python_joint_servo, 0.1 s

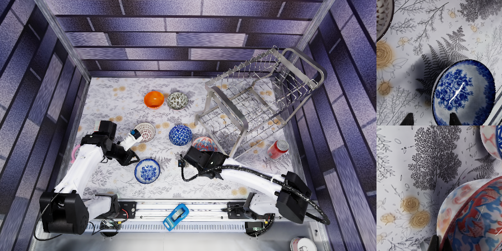R joints 60 80 54 -49 22 -34, 196 -100 92, 44 0 -90, 90 -1 44, 4. L joints -4 72 49 -61 29 35, 207 212 99, 7 -49 -87, -66 -68 33, 36. Camera -86 -17 980, 46 -1 -89, 0 -100 1
right.servo_j([1.048, 1.389, 0.936, -0.852, 0.390, -0.593])
right.gripper.move(0.004)
left.servo_j([-0.062, 1.254, 0.854, -1.063, 0.513, 0.620])
left.gripper.move(0.036)

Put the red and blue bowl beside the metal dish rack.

right.servo_j([1.059, 1.386, 0.791, -0.693, 0.405, -0.587])
right.gripper.move(0.000)
left.servo_j([-0.116, 1.262, 0.704, -0.872, 0.499, 0.565])
